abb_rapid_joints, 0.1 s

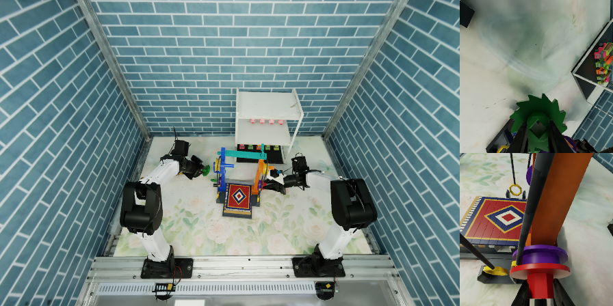R joints 6 103 56 -19 -60 -69, 337 -123 82, 11 88 -46, 99 -8 9, 24. L joints -6 102 72 -32 26 -60, 413 184 104, 38 -48 -79, 61 -52 60, 21. Camera -122 58 892, 63 -1 -78, -1 -100 0
T_ROB_R: MoveAbsJ [6.0,103.4,55.7,-18.5,-59.6,-69.2], vmax, fine, tool0;
T_ROB_R: g_MoveTo 23.6;
T_ROB_L: MoveAbsJ [-6.4,101.9,72.0,-31.6,25.5,-60.3], vmax, fine, tool0;
T_ROB_L: g_MoveTo 21.3;

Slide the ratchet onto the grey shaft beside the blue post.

T_ROB_R: g_MoveTo 0.0;
T_ROB_L: MoveAbsJ [-2.5,97.2,61.6,-23.4,38.6,-67.8], vmax, fine, tool0;
T_ROB_L: g_MoveTo 0.0;
